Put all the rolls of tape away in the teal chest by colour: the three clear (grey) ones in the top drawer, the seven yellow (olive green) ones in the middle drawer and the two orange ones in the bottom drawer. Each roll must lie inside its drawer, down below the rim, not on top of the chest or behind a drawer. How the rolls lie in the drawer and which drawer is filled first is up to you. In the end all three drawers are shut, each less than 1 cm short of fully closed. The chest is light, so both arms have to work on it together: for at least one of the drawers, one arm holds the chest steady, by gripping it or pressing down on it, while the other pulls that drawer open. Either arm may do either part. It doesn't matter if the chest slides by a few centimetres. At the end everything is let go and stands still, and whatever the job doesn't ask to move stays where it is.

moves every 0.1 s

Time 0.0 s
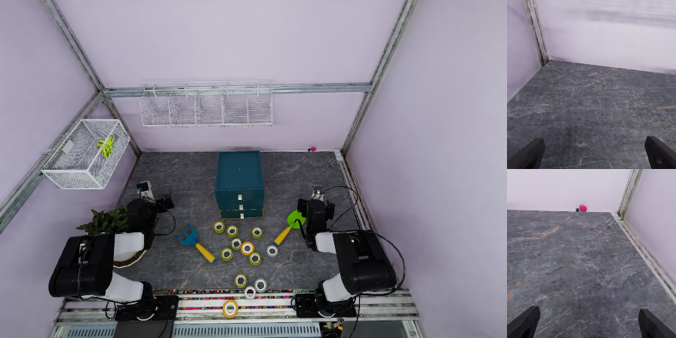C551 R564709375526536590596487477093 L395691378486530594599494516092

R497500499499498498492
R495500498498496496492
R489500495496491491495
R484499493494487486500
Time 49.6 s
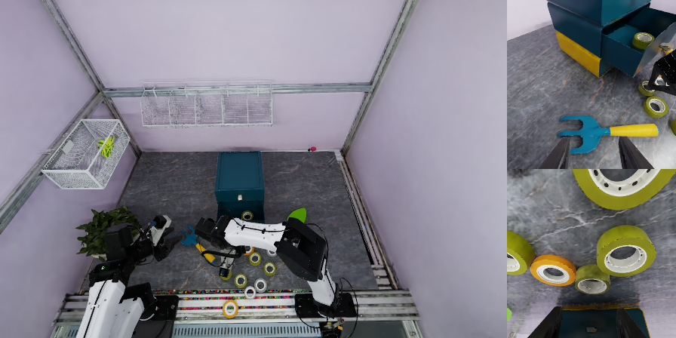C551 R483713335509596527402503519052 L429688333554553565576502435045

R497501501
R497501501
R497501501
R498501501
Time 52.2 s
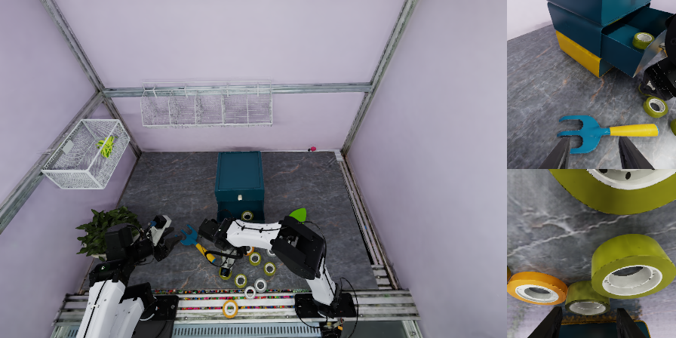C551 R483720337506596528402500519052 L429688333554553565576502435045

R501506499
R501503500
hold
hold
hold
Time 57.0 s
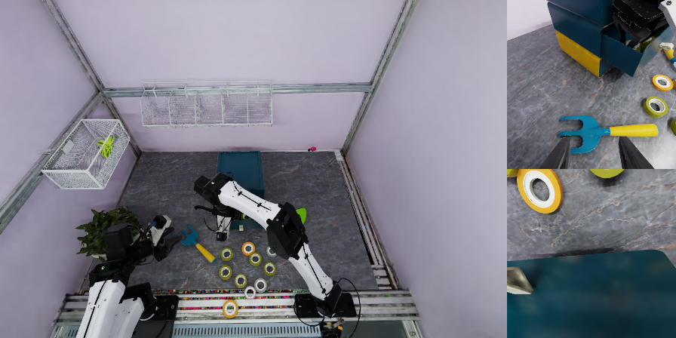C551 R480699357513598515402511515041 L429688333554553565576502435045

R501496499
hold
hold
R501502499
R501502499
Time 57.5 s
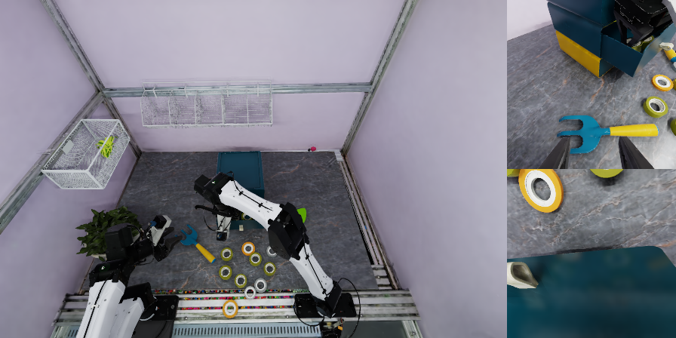C551 R480698357513598515402511515041 L429688333554553565576502435045

hold
hold
hold
R500500500500500500514
R500500500500500500509
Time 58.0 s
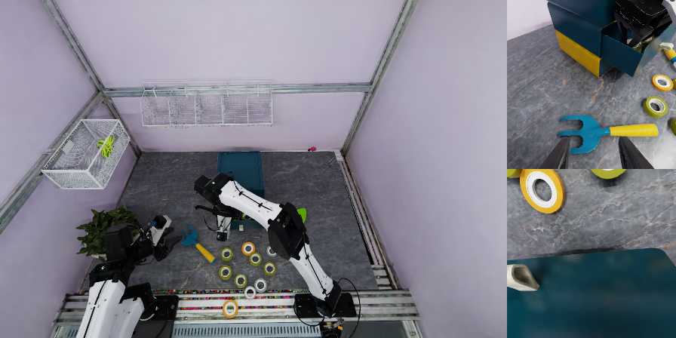C551 R480698357513598515402511515046 L429688333554553565576502435045

R500500500500500500508
hold
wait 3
R500491499
R499482498
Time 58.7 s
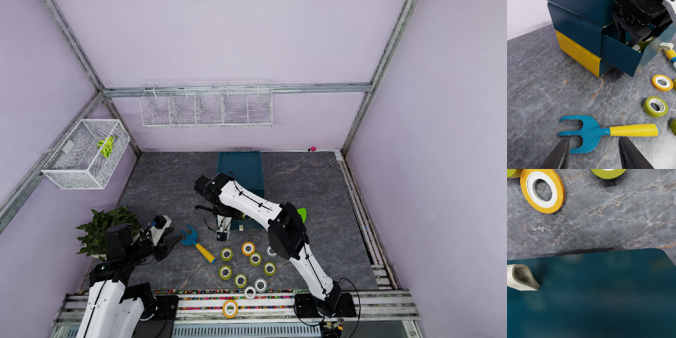C551 R480697357513598515402511515050 L429688333554553565576502435045

R499467497501500502500
R499457496502500503500
R500464481500501505500
R499471468498503507500
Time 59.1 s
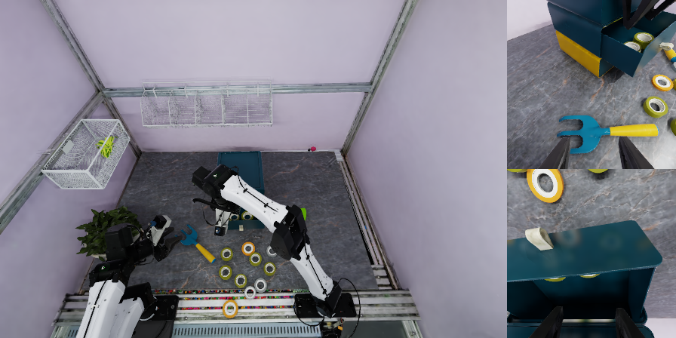C551 R480686356507598518401504515050 L429688333554553565576502435045

R496486455497504507500
R491496450497505507500
R488505453498506508500
R485519464498508507520
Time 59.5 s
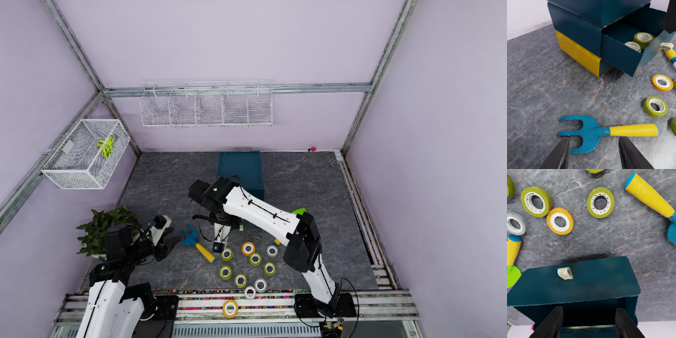C551 R480684340504599515401501516054 L429688333554553565576502435045

R484529473498510506520
R483532481498510506511
R483536484499510505500
R483537486499510505500
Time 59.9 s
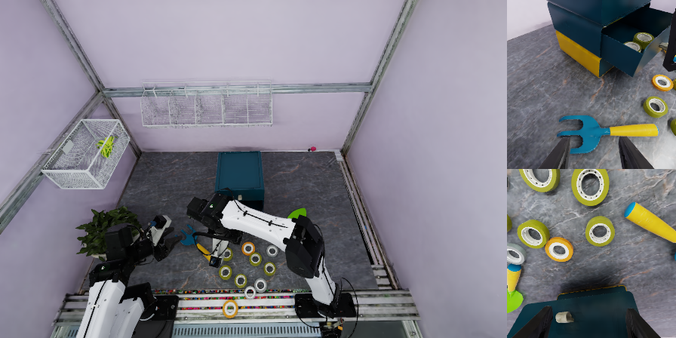C551 R479695333505599512403502522069 L429688333554553565576502435045

R483539486499510505500
R484526491499508505500
R485529492499508504500
R485534492498507503500
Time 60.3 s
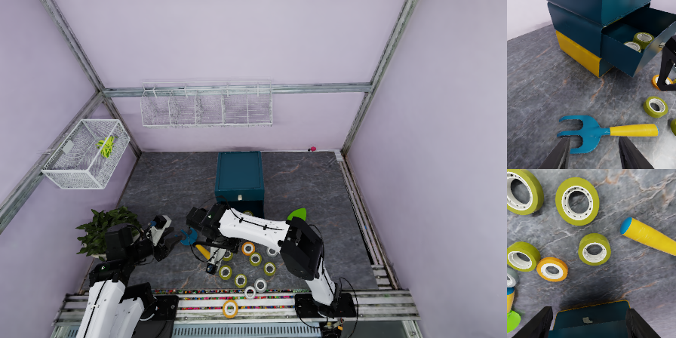C551 R477702330503599512404499528069 L429688333554553565576502435045

R489536491498506501500
R490538491497506499500
R491536494497505500500
R492532495498505499500
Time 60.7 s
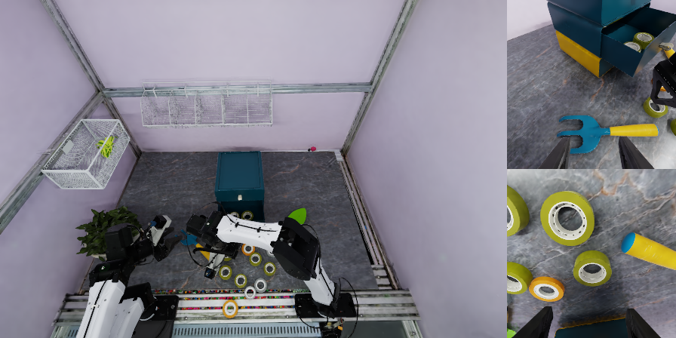C551 R476711328503599510405500532069 L429688333554553565576502435045

R495530496498504499500
R494528497498503500500
R496527497498502499500
R496524498498502499500
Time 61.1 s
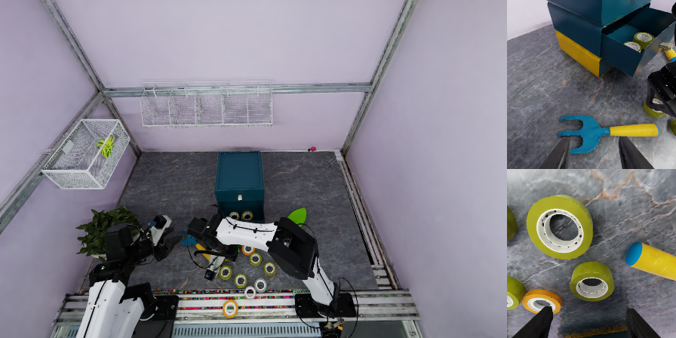C551 R476716328503599510406499534069 L429688333554553565576502435045

R496522498
R497521498
R498522498498502499500
R499523498498502498500
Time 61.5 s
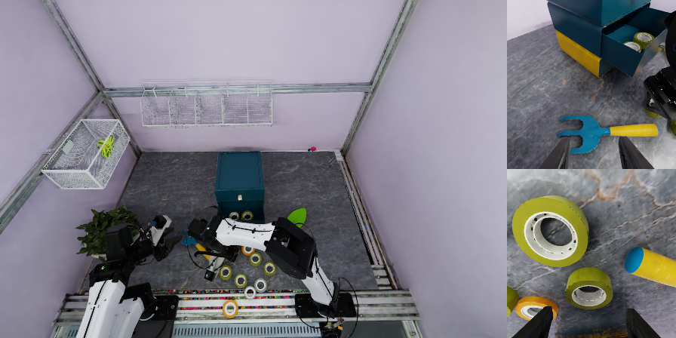C551 R475718328502599510406499534069 L429688333554553565576502435045

R499522498498502498500
R499519498498502498500
R500516498498502498500
R500514498498502498500
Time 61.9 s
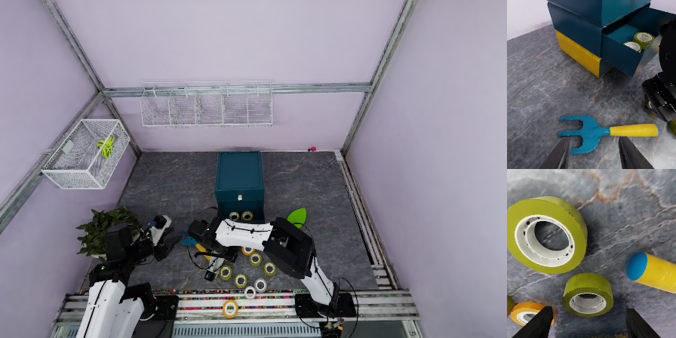C551 R475720328502599510406499534069 L429688333554553565576502435045

R500514498498502498500
R500512498498502498500
R500507498
R499502499
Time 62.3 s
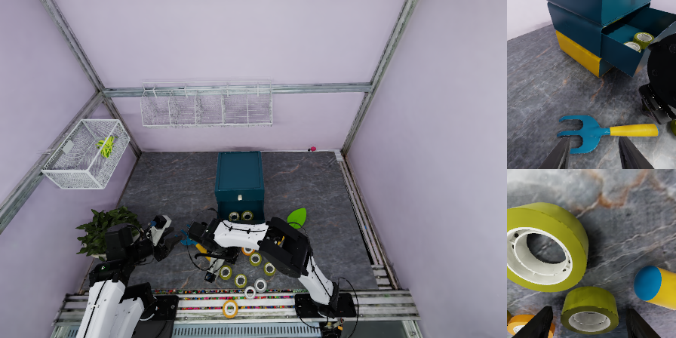C551 R475723327505600508406502535069 L429688333554553565576502435045

hold
hold
hold
R500499500500500501460
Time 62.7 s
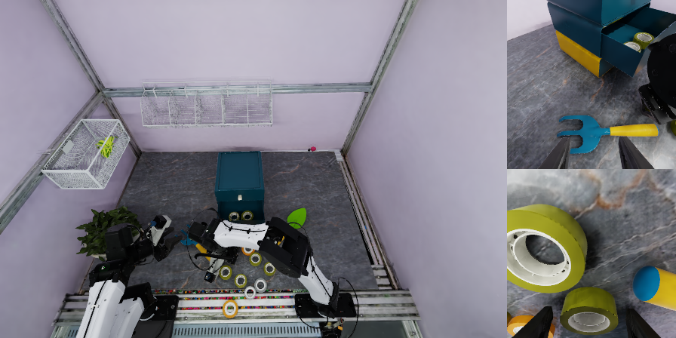C551 R475723327504600508407501536061 L429688333554553565576502435045

R500499500500500501460
R500499500500500500460
R500499500500500500460
R500499500500500500460
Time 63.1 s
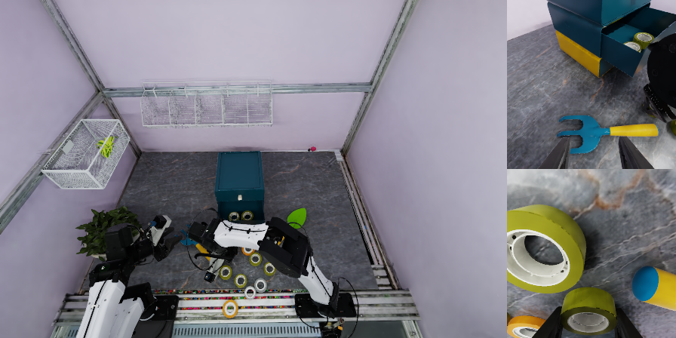C551 R475723327504600508407501536047 L429688333554553565576502435045

R500499500500500500460
R500491500
R501483500
R504467502501498499490
R507451504503497498490
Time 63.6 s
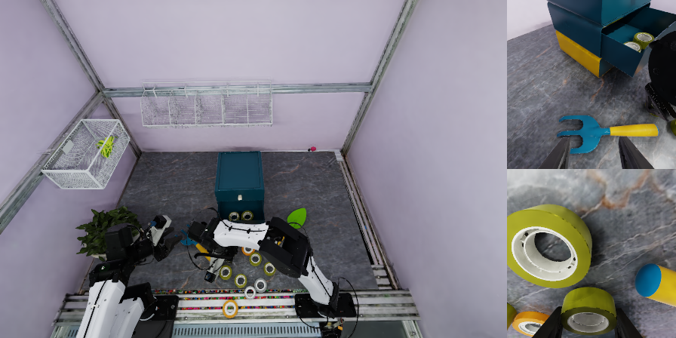C551 R476721327506600507407503536047 L429688333554553565576502435045

R512434508505495497490
R519423511507493495490
R527420514508492492490
R533423515508492489490
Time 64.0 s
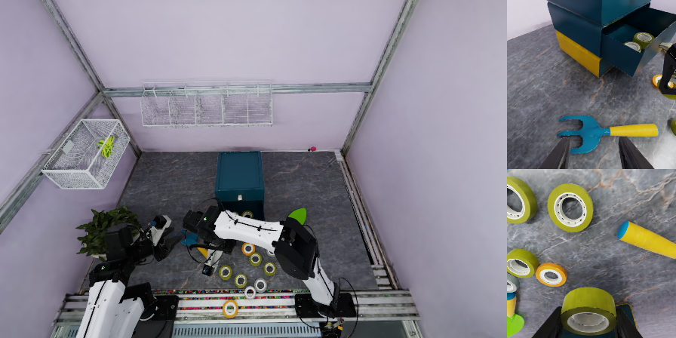C551 R476701330506599513405502532047 L429688333554553565576502435045

R540431523507492487490
R544437530507491486490
R543451536507491487490
R540462538506490489490
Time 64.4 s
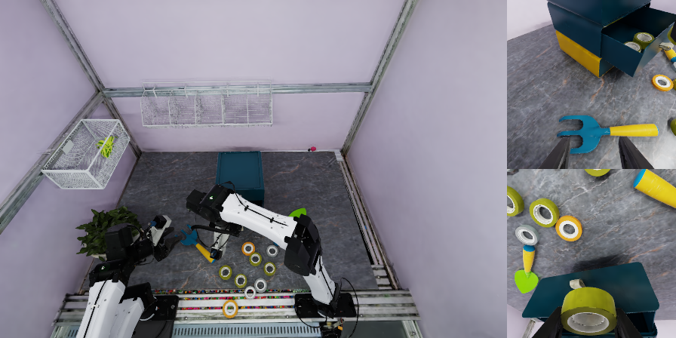C551 R483685338512598519404506528047 L429688333554553565576502435045

R535472538505490490490
R529481540504489490490
R523488543504489489490
R516507532503491490490
